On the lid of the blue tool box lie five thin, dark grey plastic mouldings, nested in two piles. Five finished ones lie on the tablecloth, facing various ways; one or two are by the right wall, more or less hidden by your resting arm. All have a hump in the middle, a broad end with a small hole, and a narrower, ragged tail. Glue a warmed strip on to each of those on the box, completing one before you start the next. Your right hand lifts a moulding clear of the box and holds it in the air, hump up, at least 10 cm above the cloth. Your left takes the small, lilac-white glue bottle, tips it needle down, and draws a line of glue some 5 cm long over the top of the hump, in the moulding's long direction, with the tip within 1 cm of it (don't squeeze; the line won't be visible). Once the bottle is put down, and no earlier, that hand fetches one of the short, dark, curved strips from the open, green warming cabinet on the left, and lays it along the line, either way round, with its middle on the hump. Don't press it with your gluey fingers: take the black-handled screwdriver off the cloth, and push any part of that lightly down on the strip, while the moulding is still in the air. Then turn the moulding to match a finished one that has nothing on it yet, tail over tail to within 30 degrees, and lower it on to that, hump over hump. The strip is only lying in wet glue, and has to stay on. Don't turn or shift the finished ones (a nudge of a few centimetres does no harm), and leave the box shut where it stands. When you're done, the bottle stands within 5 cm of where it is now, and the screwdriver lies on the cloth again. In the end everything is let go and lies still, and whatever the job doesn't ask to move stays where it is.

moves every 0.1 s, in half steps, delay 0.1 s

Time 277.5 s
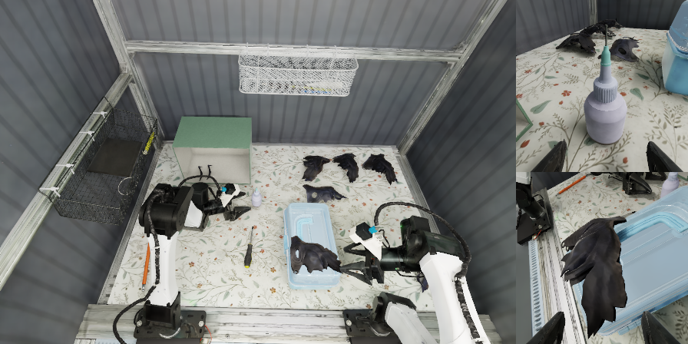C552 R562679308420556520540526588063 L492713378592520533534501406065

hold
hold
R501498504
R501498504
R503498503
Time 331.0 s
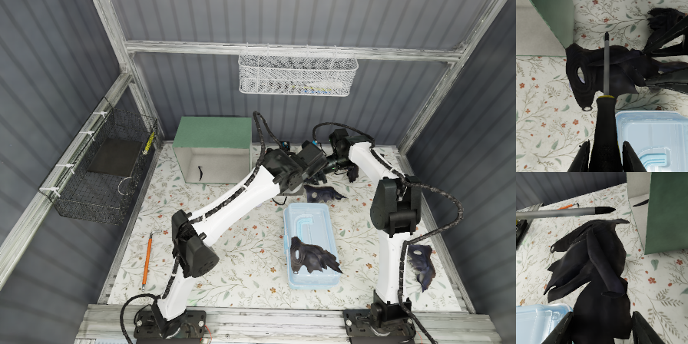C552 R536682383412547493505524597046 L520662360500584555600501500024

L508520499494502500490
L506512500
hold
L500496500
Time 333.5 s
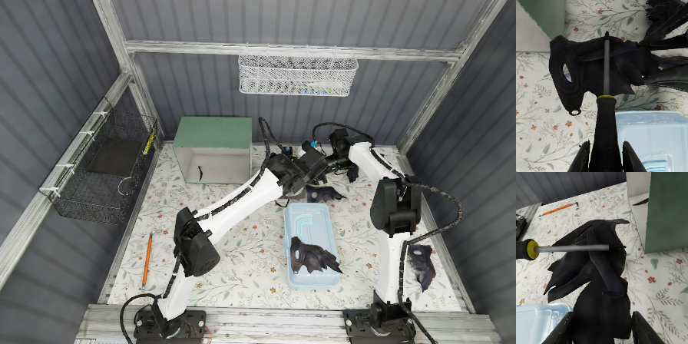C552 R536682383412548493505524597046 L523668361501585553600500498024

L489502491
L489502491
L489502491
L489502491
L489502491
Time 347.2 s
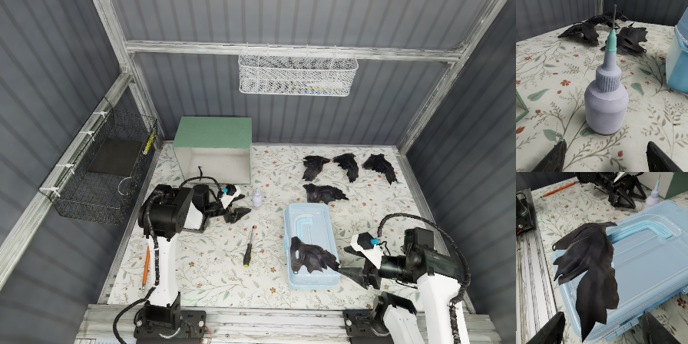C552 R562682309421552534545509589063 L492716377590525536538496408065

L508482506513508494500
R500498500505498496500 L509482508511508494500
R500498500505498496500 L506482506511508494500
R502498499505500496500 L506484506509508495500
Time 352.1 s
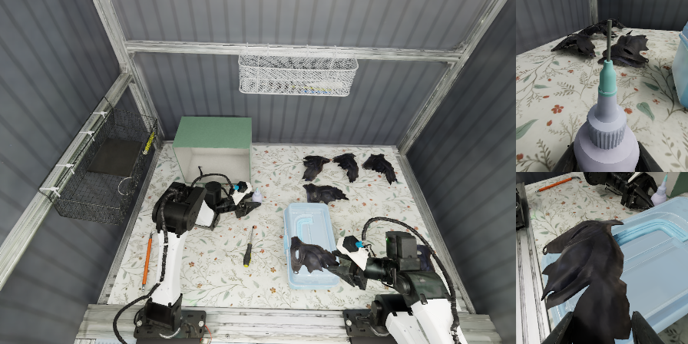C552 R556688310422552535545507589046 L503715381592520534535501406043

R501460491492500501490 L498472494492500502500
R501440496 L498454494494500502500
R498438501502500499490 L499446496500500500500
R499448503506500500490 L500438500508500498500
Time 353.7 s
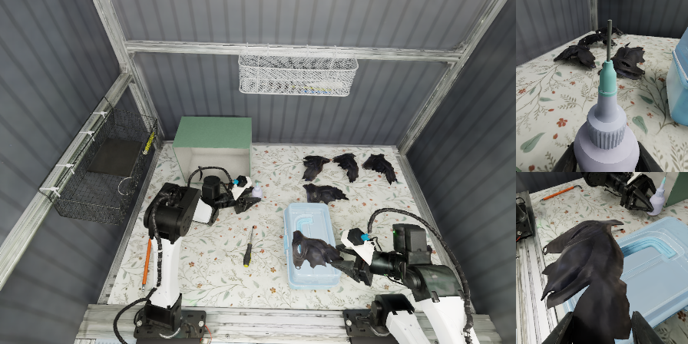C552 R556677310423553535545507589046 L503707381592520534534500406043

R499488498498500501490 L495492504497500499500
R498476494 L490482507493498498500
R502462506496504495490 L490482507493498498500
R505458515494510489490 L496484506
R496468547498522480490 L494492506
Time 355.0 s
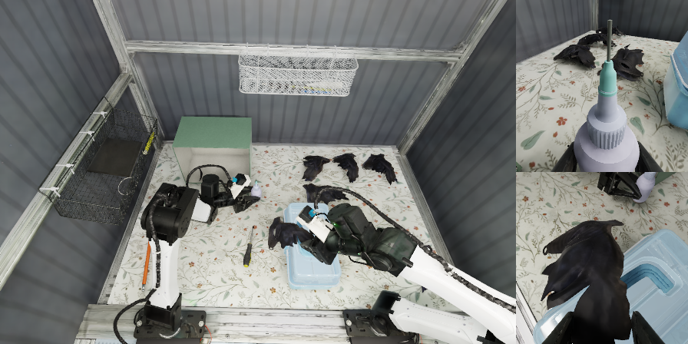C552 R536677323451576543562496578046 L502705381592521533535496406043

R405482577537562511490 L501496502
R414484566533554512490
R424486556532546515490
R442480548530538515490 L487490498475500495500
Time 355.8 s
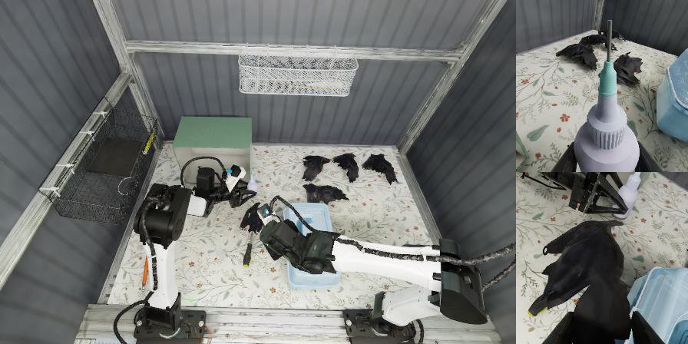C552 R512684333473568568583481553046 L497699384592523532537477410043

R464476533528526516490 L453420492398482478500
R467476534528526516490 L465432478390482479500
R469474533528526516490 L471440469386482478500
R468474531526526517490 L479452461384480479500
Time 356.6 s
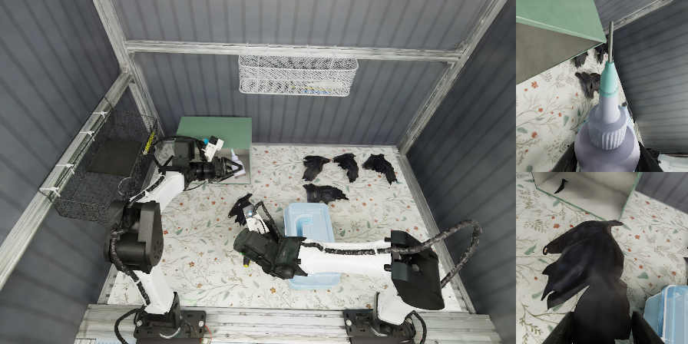C552 R501687339481556581591479535046 L486670382591531528539412472043

R473476526530526520490 L493484446391476489500
R470474524528526521490 L494488443389476489500
R472476524528526522490 L494490441388474492500
R474476523528526522490 L494490437385472495500
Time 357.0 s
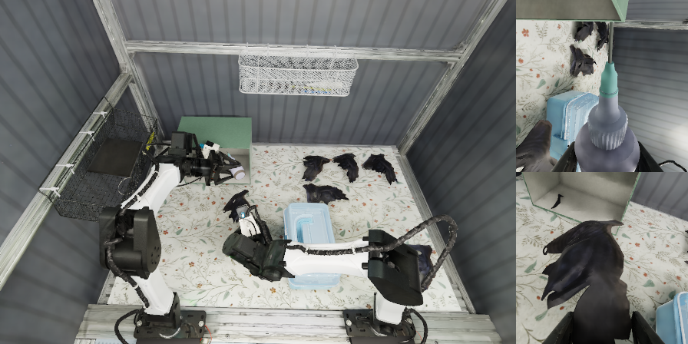C552 R495688341485548586595481527046 L486663376590537522534408519043

R475478521528526522490 L496492434384470498500
R475478521528526522490 L497492432384470500500
R476476518529526524490 L499494431385472501500
R478476518529526524490 L501496432385472503500
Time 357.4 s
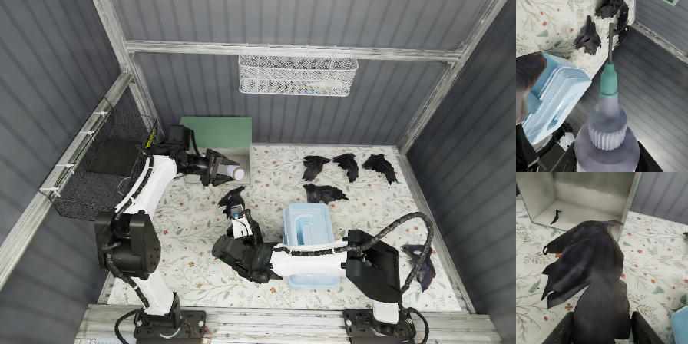C552 R490689344489540591597486518046 L485658369589543515525427563043

R480478517527526525490 L504500434388474505500
R478480516527526525490 L506510441388474505500
R479482513527526525490 L510520446389478507500
R482490510521522520490 L515528462399480505500
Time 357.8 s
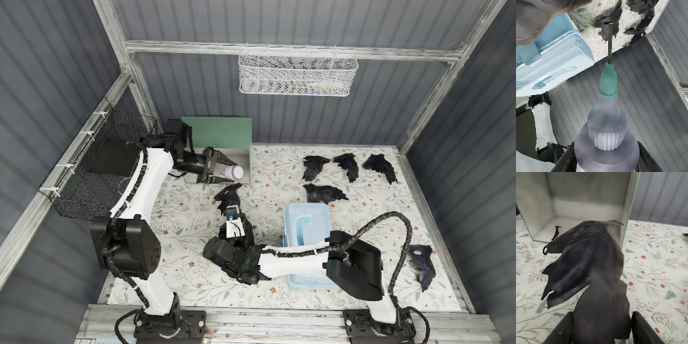C552 R484690346494531595599493509046 L485650362588546507514459590043

R485496505518518515490 L515536474407482505500
R495490504514514512490 L519540479420484505500
R503486501513512508490 L522540482428486504500
R508482499511510507490 L536540488448492502500
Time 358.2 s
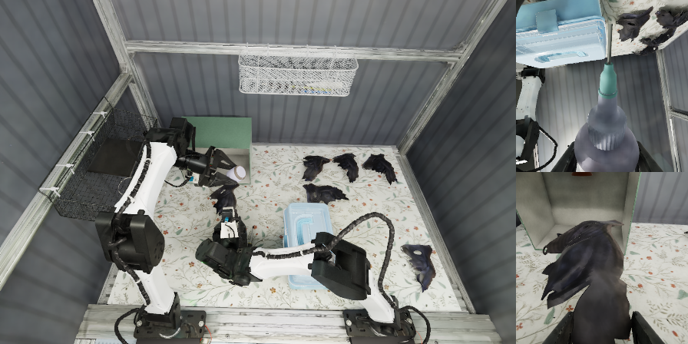C552 R481692347496527596600498505046 L487650359588548500506489599043

R508482499510510505490 L549542495466496500500
R508484499510510505490 L546546487471500501500
R508484499510510505490 L535548478472502503500
R508486499508508504490 L519534479476500504500
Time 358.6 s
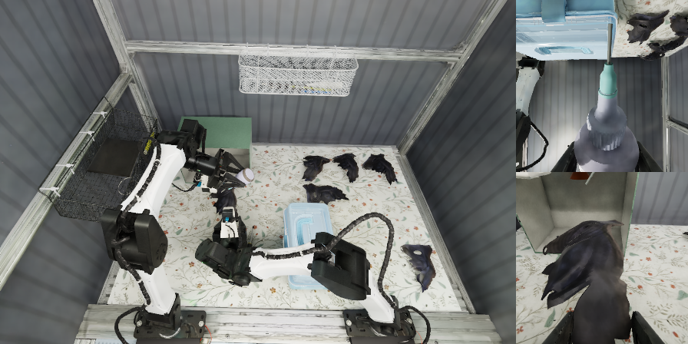C552 R481691348497525597600499503046 L493653358588547496505500600043

R506492500505506503490 L509526482478500503500
R504496501 L505524484480500504500
L503524484482500504500
L503524484482500504500
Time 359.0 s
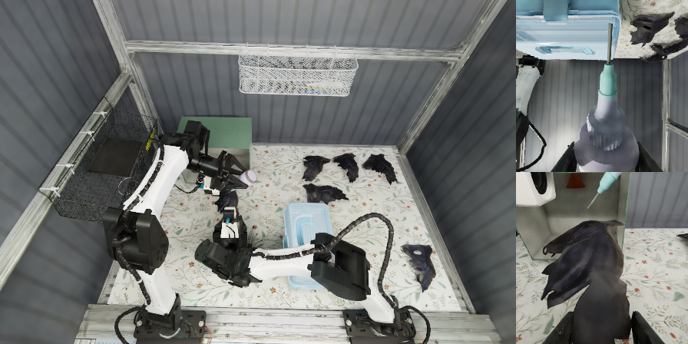C552 R482689348500522597600500500046 L494653358588547495505502600043

L503524484482500504500
L503520484484500503500
L503516489488500502500
L500512494492500502500
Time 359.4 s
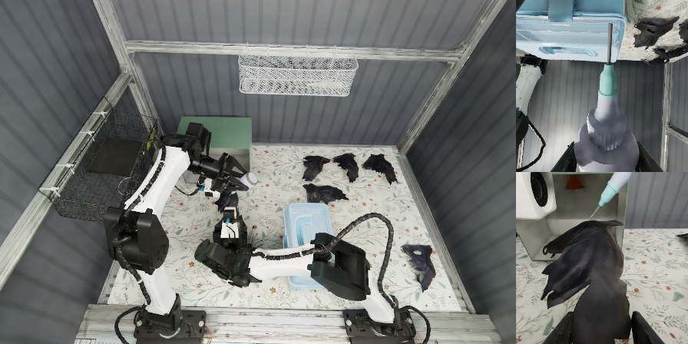C552 R482689348500522598600501500046 L495655357588548493505507600043

L499506496
L499504498
hold
hold
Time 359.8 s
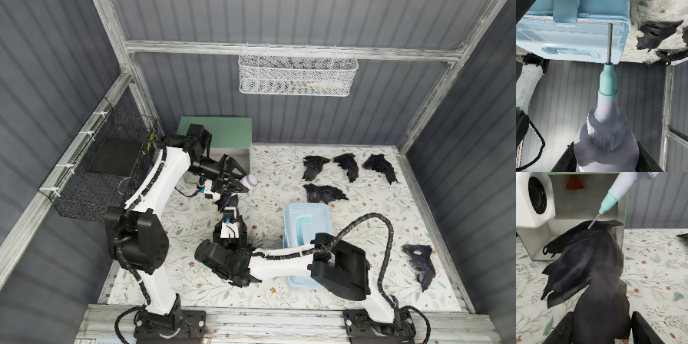C552 R482689348500522598600501500046 L495656356587548492505509599043

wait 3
L503510503503500501500
L506516506506500500500
L510524499506500500500
L513526496508502499500
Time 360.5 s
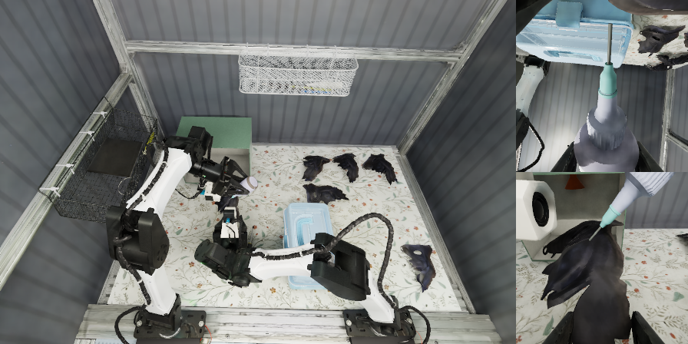C552 R482689348500522598600501500046 L495659355587549490505511599043

L510518493508502499500
L506508494508502499500
L503504495506500498500
L501504496
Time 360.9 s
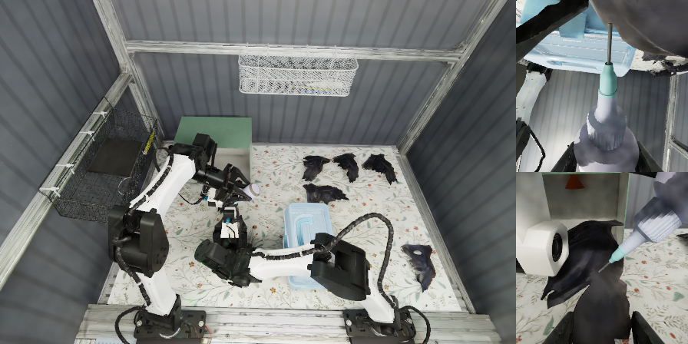C552 R482689348500522597600501500046 L497664353586549489506512599043

hold
L501492502506500498500
L497486505504500499500
L494482506502500499500
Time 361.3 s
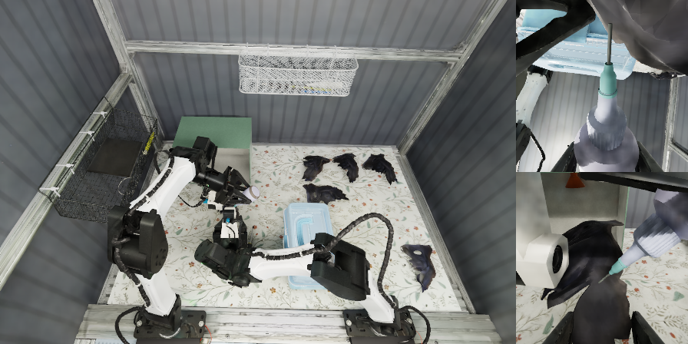C552 R482690348500523597600500500046 L497666352586549488506513599043

L492478513
L490478522
L492484526
L487494531
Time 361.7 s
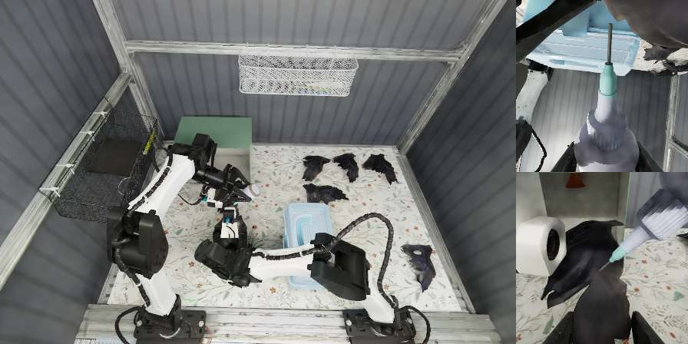C552 R482690348500523597600500500046 L497663352586549488506513599043

L485498532
L485496532
L487496531
L487496531
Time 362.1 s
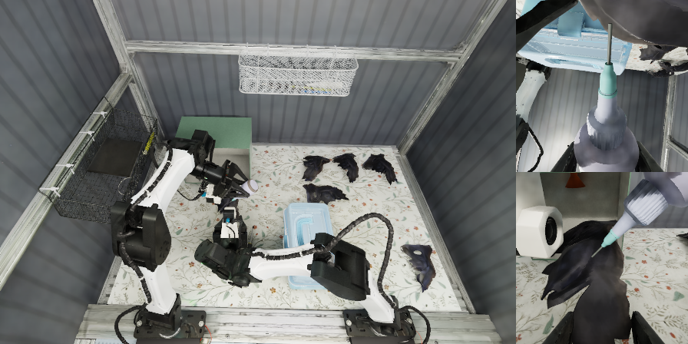C552 R482690348500523597600500500046 L495662356586550488506513599043

L487496531
L487498531
L487498531
L489500531
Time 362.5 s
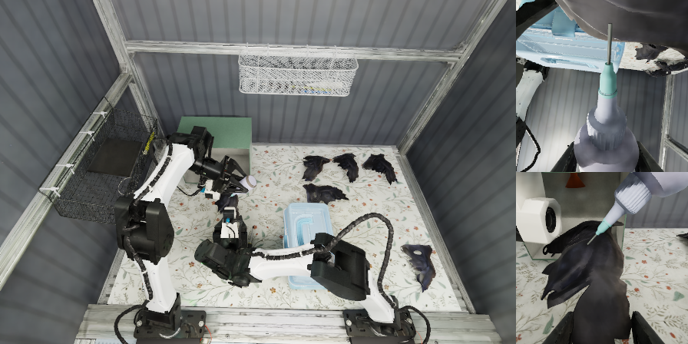C552 R482690348500523597600500500046 L494662360586550488506513599043

L490500533503498497500
L490500535505498496500
L490498528505498496500
L493498523505500496500
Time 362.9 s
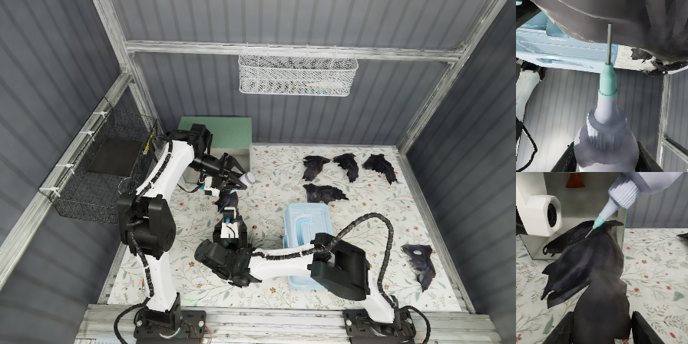C552 R482690348500523597600500500046 L493662363586550489506512599043

L495498516
L496498514
L496500514
L496500514
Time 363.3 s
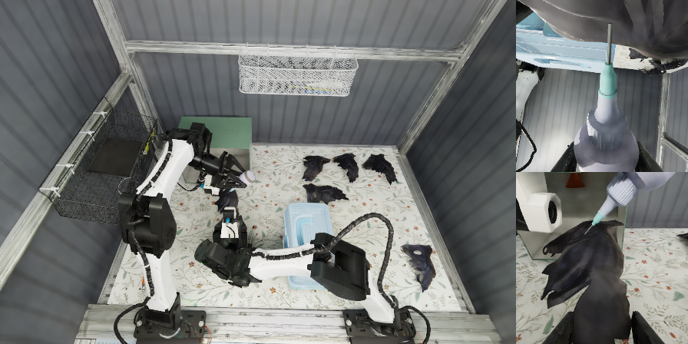C552 R482690348500523597600500500046 L493662364586550489506511599043

L495500512
L498498507
L501496502
L504494499
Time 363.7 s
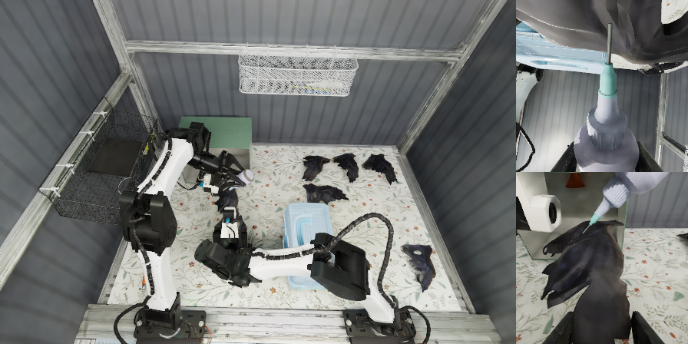C552 R482690348500523597600500500046 L492662365586550490506510599043

L504494499
L502496499
hold
hold
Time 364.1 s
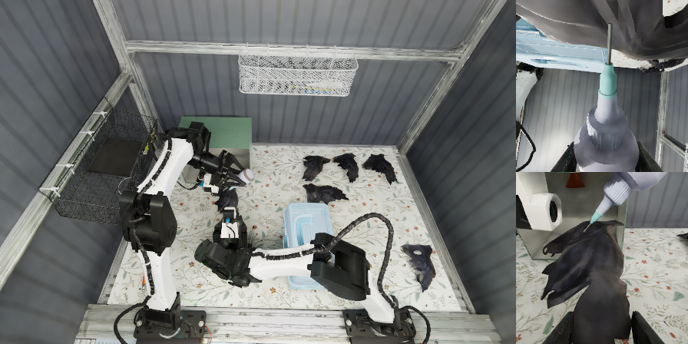C552 R482690348500523597600500500046 L492662365587549490506510599043

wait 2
L496488495503500501500
L493474490
L492470496521506500500
L494472502535510497500
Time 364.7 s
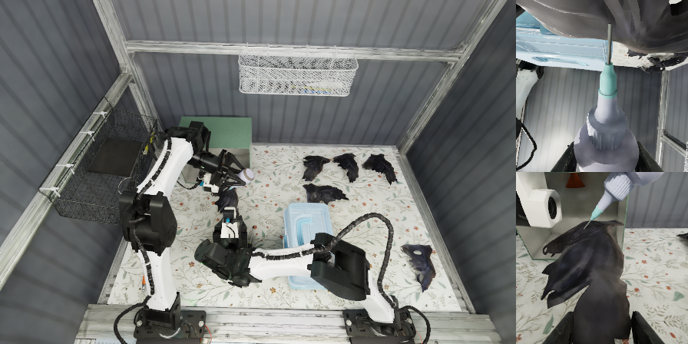C552 R482690348500523597600500500046 L492660365587549490506509599043

L497482509551514496500
L500484515563516494500
R512508498491492480490 L500486513568518495500
R522518497481484462490 L501484510568518495500
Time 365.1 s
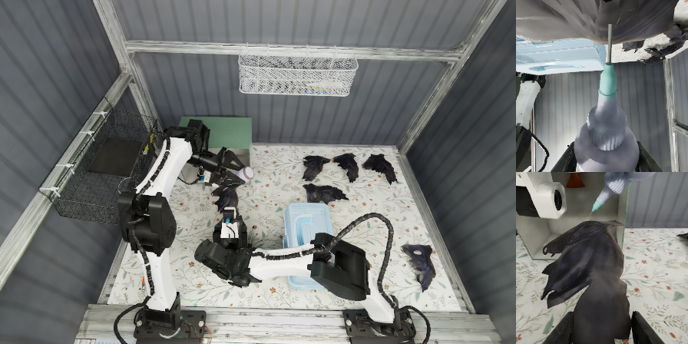C552 R482690348500523597600500500046 L492660367587548493513491599043

R537516498475478449490 L501482510568518497500
R550506499474476445490 L503484510568518497500
R560490504473480450490 L504486511573518498500
R561480506475482455490 L504486513575518499500
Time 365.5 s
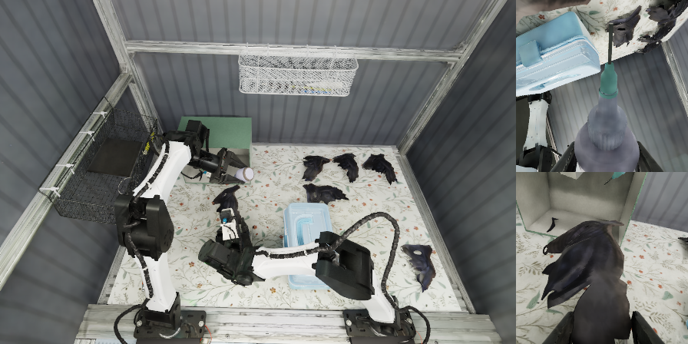C552 R485694347496533594597480511046 L492661368588548498520466592043

R562484503476480457490 L507486521588522499500
R563492499476480457490 L507484529601524501500
R565496498474480458490 L509486533612526502500
R563494499473480462490 L510486537621528505500
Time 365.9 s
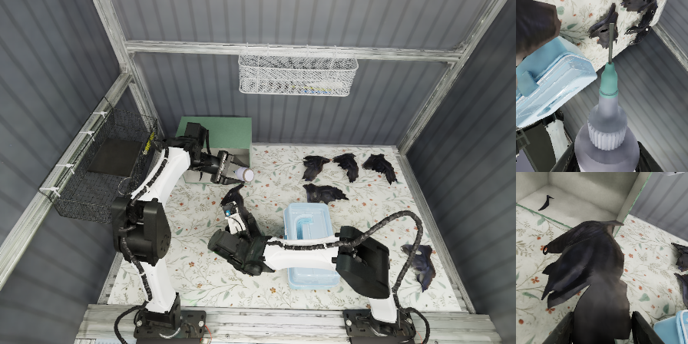C552 R491691348496544590591464522046 L493663371589546504528438574043

R563494499474480464490 L511490534624528506500
R564492496475482468490 L514492529622528507500
R561492495474482471490 L514496525610524509500
R563494492474482471490 L512492524602520509500
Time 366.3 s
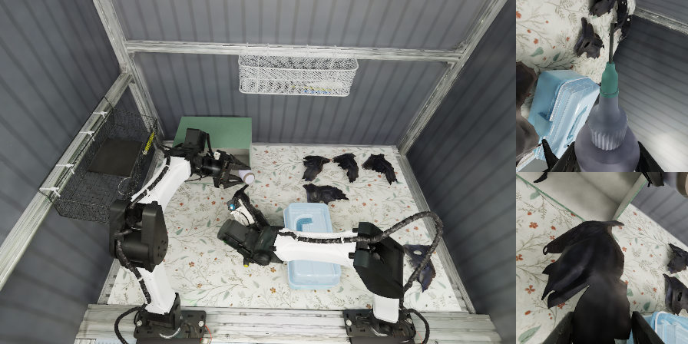C552 R498689349496554584583455534046 L494667373590542511536413535043

R563494494472482473490 L510488524595516507500
R565494494472482473490 L510486524591514508500
R563494494472484478490 L510486524588512507500
R563492492472484479490 L512486525588512507500
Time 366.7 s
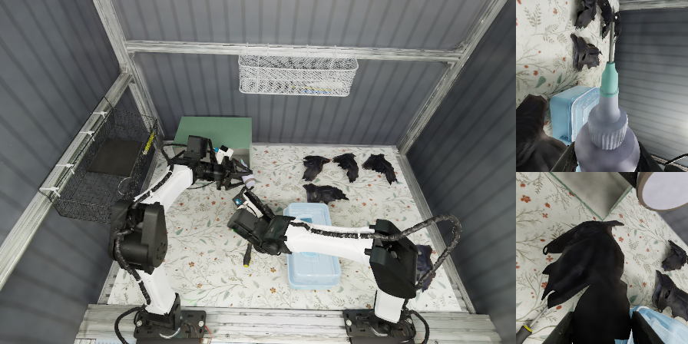C552 R505688350497564576575451545046 L495671375591538515539408502043

R559488494472484484490 L510486524587510508500
R557482494473486488490 L511484526587510508500
R554478497474486492490 L511486526585508508500
R550474499475486493490 L511490526585508508500
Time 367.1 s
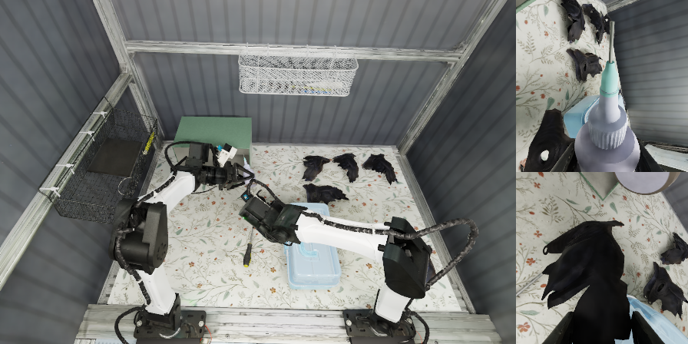C552 R513688351499574567568452555046 L496674376592535518539412474043

R547470502474486498490 L511496526583506509500
R547468502475488500490 L509500529580506508500
R547466504472486505490 L509504529578506508500
R548466506470486510490 L510510530576504509500
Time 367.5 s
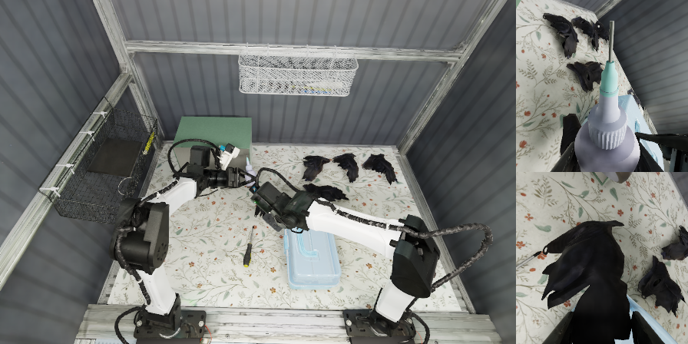C552 R520686354498581558565457562046 L497677377593531522538423448043

R550460518466484519490 L509518529575504510500
R549454528467482528490 L511522526573504510500
R548452545471476539490 L509522527575502510500
R545452555473470547490 L509520527575500510500
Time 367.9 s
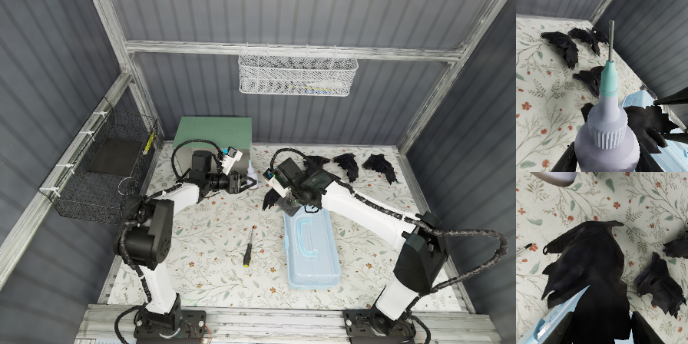C552 R529682361489588545567473569046 L499682378593528524536439429043

R536462552479458551490 L511520528575500510500
R522472548483448552490 L511516528575500510500
R503494535487438552490 L511516528576498509500
R490506528490434554490 L511518526576498509500
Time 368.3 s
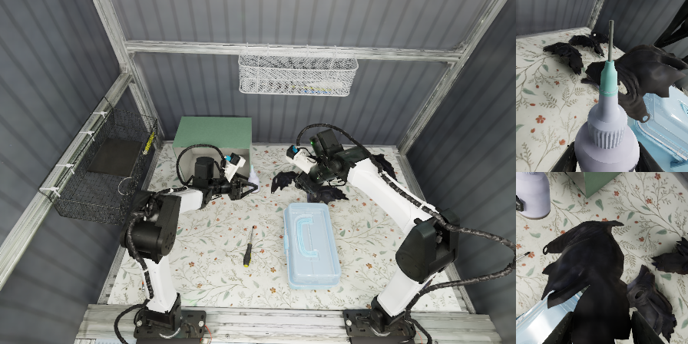C552 R540675374465586536564493577046 L500688379593525526534459416043

R480504517498434558490 L512522524575496510500
R473492513503436560490 L512522524575496510500
R463484503508438563490 L511522520570494507500
R458478501511442566490 L508522518563494507500
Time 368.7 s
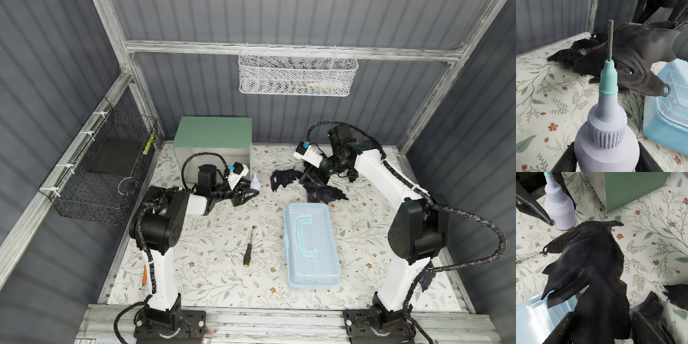C552 R541679381439577521543509590046 L501696380593522528532481407043

R460482494512448563490 L507534515548492506500
R463486495511454560490 L504546513535492503500
R473494500508466546490 L501546510524492503500
R482500504504476532490 L501542508516492503500
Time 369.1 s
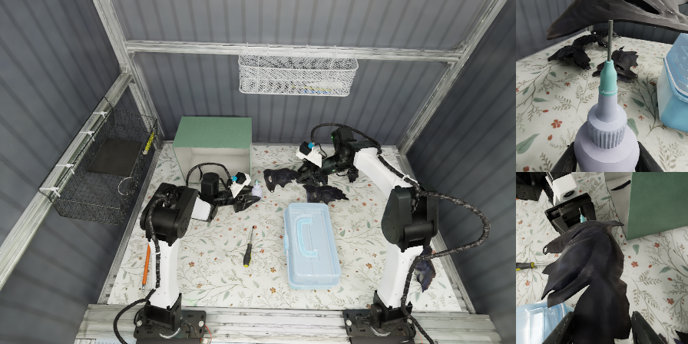C552 R537681383420559508520513597046 L502706380593521529531493405043

R491494497501484523490 L499514509518492503500
R493488492500488519490 L500492513520492502500
R496484487497492516490 L500482513521492501500
R496486487494494514490 L500482513521490501500
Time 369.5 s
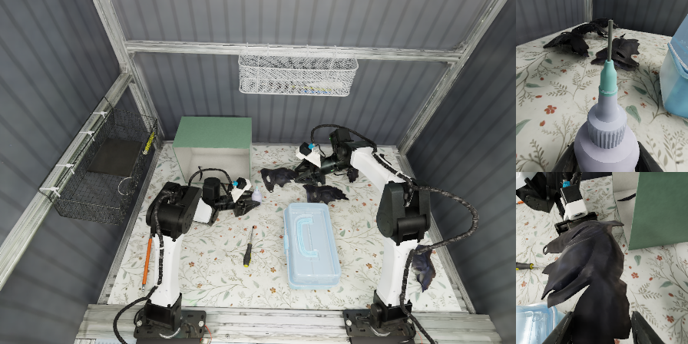C552 R536683385416554505512510599046 L502712380593523529531492405043

R498488486494496513490 L500482513519490500500
R498488486492496513490 L500482513519490500500
R498492488493496511490 L502482512517492501500
R499494490494496508490 L501480510515496500500
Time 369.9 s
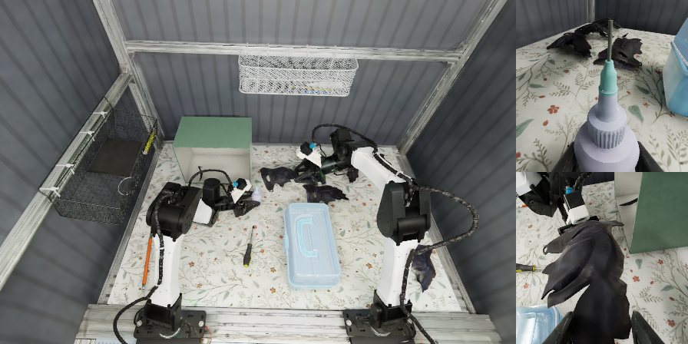C552 R536682384414551504511511599046 L502712380592523531533495406043

R498498492496498506490 L501482508512498498500
R499498496 L500486506508498499500
L499490503
L500494500
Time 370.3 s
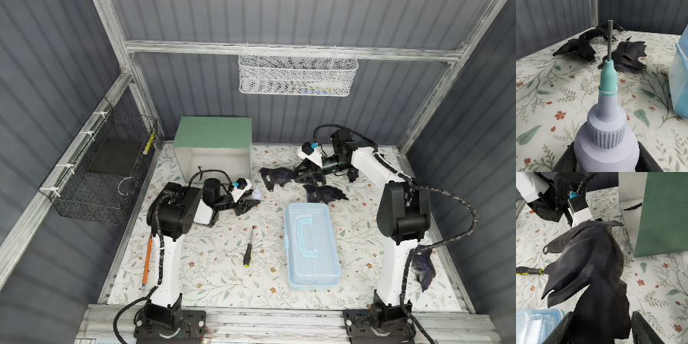C552 R536681383413548502509513599046 L502711381592521534535500406043

L500494500
L502492499
L502494499
L500492500
L500494500
L502494499
L500494500
hold
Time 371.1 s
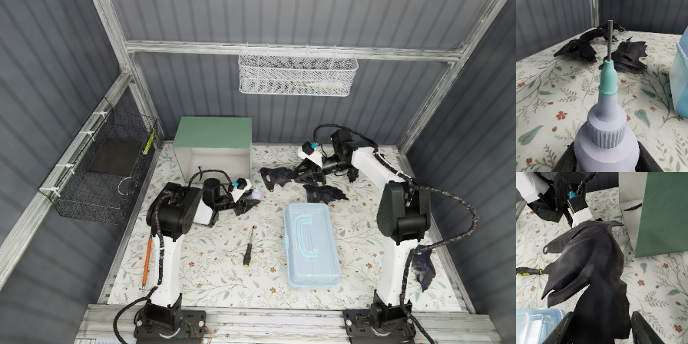C552 R536681383412548502509513599046 L502710381591521535535500406043

hold
hold
hold
hold
hold
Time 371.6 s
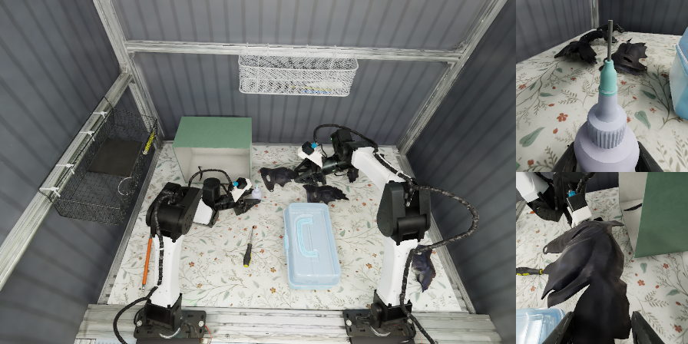C552 R536681383412548502509513599046 L502710381591521535535501406043

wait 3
L501506502504502499500
L501510502
L501518502
L501528502
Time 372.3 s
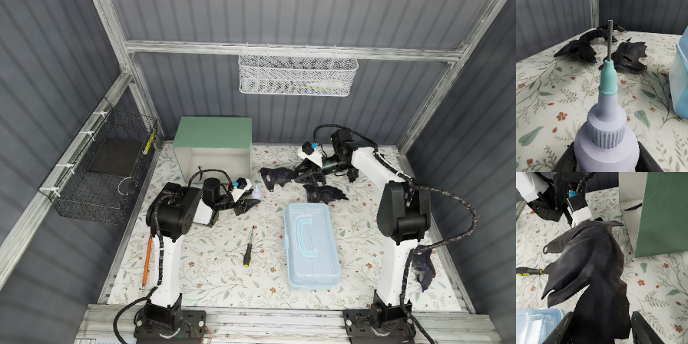C552 R536681383412548502509513599046 L502710381591521535535501406043

L502536499
L501546497497500499500
L500540500
L500530500
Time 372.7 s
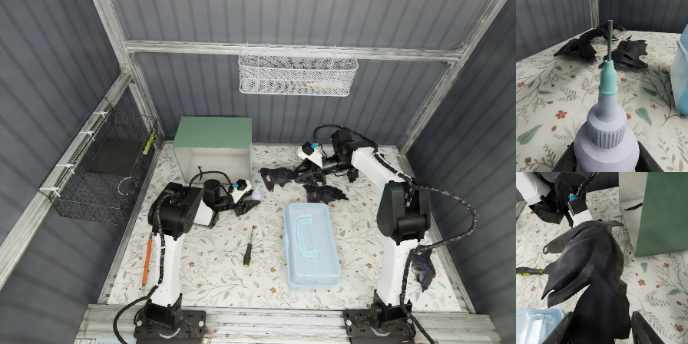C552 R536681383412548502509514599046 L502712381592520535535502406043

L500524500497500499523
L500522500497500499523
L500524500496500499514
L500524500
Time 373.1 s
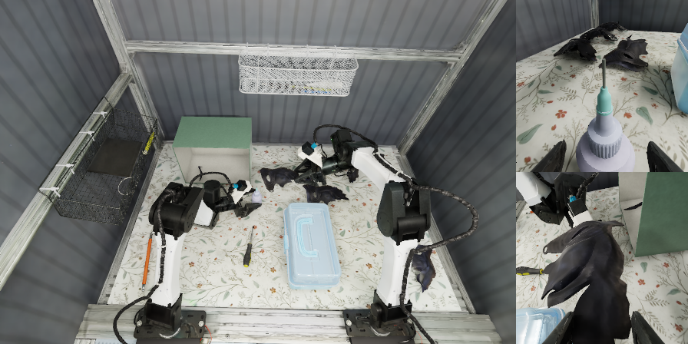C552 R536681383413549502509514599046 L502712381592520535535502406065

L500522500
L501512502
L492500496499504498500
L486490488499506498500
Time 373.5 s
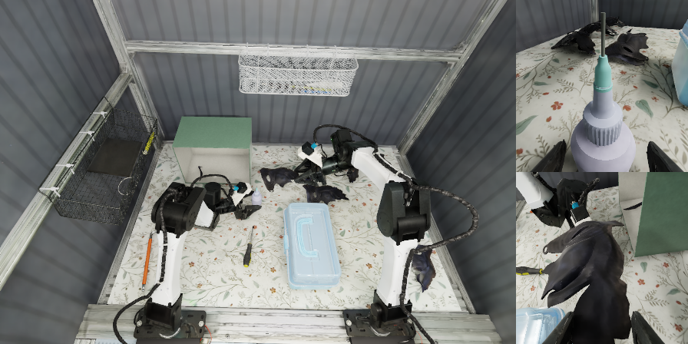C552 R536681383413549502509513599046 L502716381592521534535500406065

L465484476497508499500
L445480467496506499500
L427474469494498502500
L424464474495494504500
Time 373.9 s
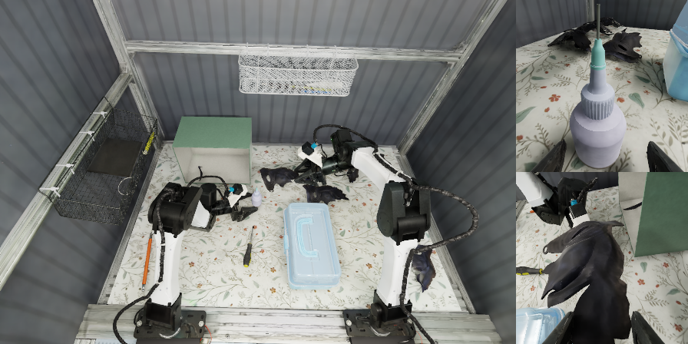C552 R536681383413549502509513599046 L497716378592521532533497406065

L429472496488478508500
L433490513479462513500
L417510531464438520500
L396524544455416525500
